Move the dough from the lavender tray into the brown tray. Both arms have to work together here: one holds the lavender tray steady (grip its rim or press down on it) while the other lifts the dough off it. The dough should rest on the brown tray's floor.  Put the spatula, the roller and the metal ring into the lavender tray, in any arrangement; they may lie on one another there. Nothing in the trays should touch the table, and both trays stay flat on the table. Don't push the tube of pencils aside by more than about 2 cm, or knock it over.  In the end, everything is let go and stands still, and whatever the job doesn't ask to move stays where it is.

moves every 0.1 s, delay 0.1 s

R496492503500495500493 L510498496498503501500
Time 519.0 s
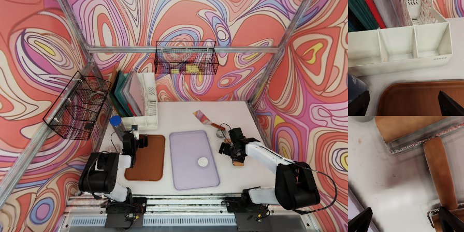C550 R581710347499597526592512461092 L442700379502543590600505496092

R492484506499489500493 L520496491495506503500
R479473517499477501479 L542490482491512505500
R467466528499467502483 L556485475488515508500
R452475535498458502473 L566485470484518510500
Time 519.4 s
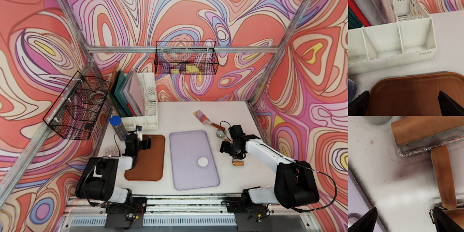C550 R580707349497597525594512467078 L449700376507547588599506489092

R443486536496454502481 L567490467480518512500
R438496537495451501472 L564499463477518514500
R437499538495451502482 L562504460476517515500
R437498539497451502473 L561506458476517516500
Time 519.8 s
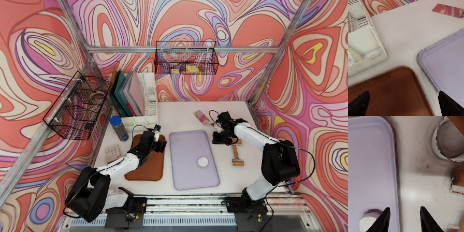C550 R562701365485597517598513513038 L478692366526560575590512459092

R438498538497451503481 L562507459477516516500
R446512529496455502482 L561509460477516516500
R454527521495460502492 L561509460478516515500
R473539504495473501500 L561509461478517515500
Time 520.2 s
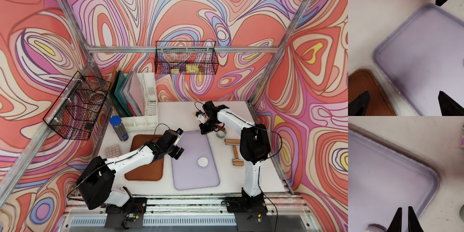C550 R544703382477597508583515554007 L504692354533578554575513436092

R485542495496483501500 L563510460478518514500
R492531493498491502500 L561511460479518514500
R492523498500495502500 L558512459479518513500
R491520501501496503500 L541511466482514511500
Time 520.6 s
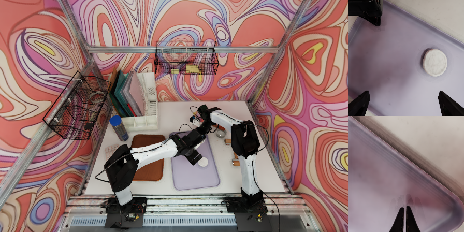C550 R541714382477597500574517565005 L528694344532589532558508419092

R492521499500497502500 L527509473485510510500
R493517497499497502500 L508506481490506508500
R493516497499497502500 L498503490494503506500
R493516497499497502500 L494502493496501504500
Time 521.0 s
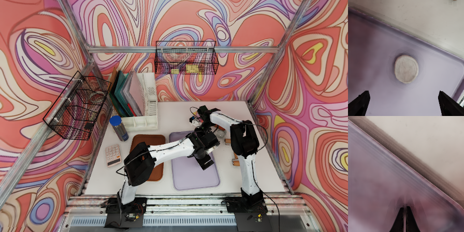C550 R541716383477597501573517566005 L539696336528594518548502413092

R494516497499497501500 L496501496497501503500
R494516496499497501500 L498500498
R494516496499498501500
R494516496499498501500
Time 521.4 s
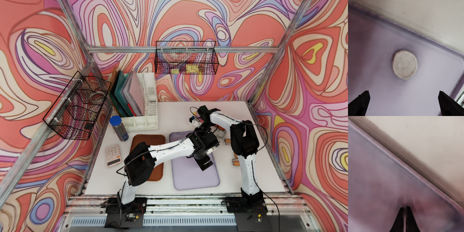C550 R540716383476597501573517566005 L538696335526595515548501412092

R494516496498498501500
R494516496498498501500 L499502500
R494516496498498501500
R494516496498498501500
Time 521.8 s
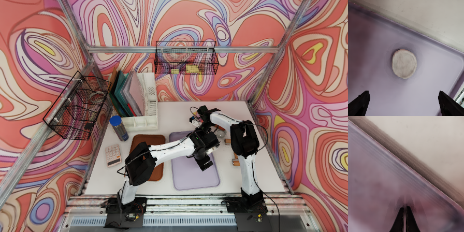C550 R540716383476597501573517566005 L538696335525596514547501412092

R494516496498498501500
R494516496498498501500
R494516496498498501500 L503511504
R494516496498497501500 L506522508501499499500
R494516496498498501500 L511540512
R494516497498498501500 L514554513
R494516496498498501500 L511550510
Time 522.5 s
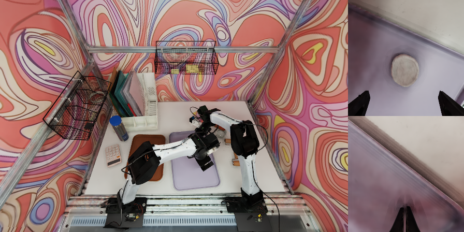C550 R540716383476597501573517566005 L539701336525596515548501412092

R494516496498498501500 L510538508
R494516496498498501500 L507517506501499497500
R494516496498498501500 L506505505502499497500
R494516496498498501500 L502503503
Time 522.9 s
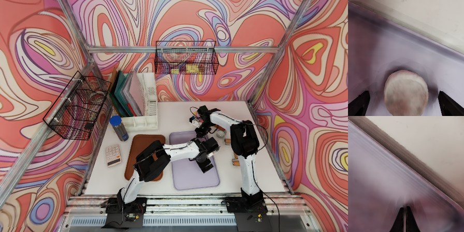C550 R540716383476597501573517566005 L542714338523596514548501412092

R494516496498498501500 L500503502
R494516496498498501500 L499504501
R494516496498498501500 L499504501
R494516496498498501500 L498504500
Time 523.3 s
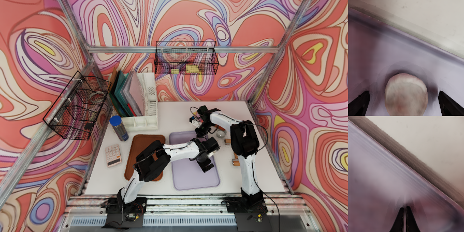C550 R540716383476597501573517566005 L543714339525596515548501412092

R494516496498498501500 L497504500
R494516496498498501500 L497503499
R494516496498498501500
R494516496498498501500
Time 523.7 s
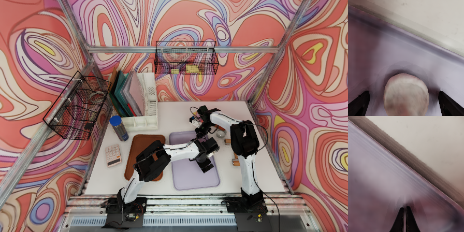C550 R540716383476597501573517566005 L543715339525596515548501412092

R494516496498498501500
R494516496498498501500 L500500500500500500495
R494516496498498501500 L500500500500500500495
R494516496498498501500 L500500500500500500490
R494516496498498501500 L500500500500500500490
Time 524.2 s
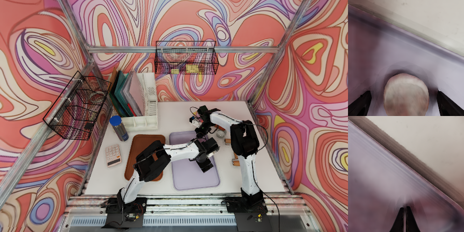C550 R540716383476597501573517566005 L543715339525596515548501412088

R494516496498498501500 L500500500500500500490
R494516496498498501500 L500500500500500500490
R494516496498498501500 L500500500500500500490
R494516496498498501500 L500500500500500500490
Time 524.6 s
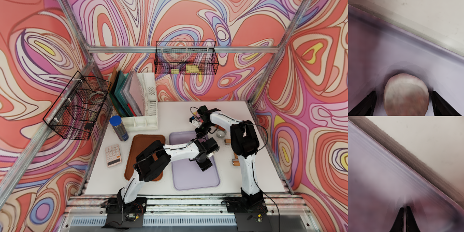C550 R540716383476597501573517566005 L543715339525596515548501412072

R494516496498498501500 L500500500500500500490
R494516496498498501500 L500500500500500500490
R494516496498498501500 L500500500500500500490
R494516496498498501500 L500500500500500500490
